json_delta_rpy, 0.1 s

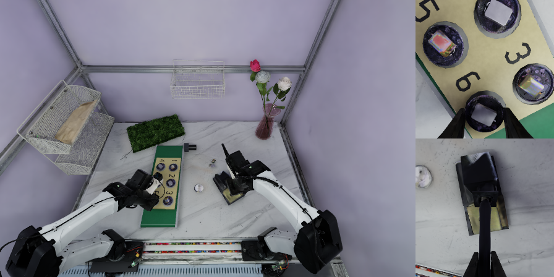R 223 -190 127, 23 7 -97, 31 -95 0, 12. L 196 186 72, 29 -17 -94, -53 -85 0, 43. Camera -126 -59 897, 63 -1 -77, -1 -100 0

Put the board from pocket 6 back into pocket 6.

{"right": {"position": {"x": -0.2, "y": 0.4, "z": 0.3}, "rotation": {"roll": 0.2, "pitch": 0.1, "yaw": -0.2}, "grip": 0.00}, "left": {"grip": 0.39}}
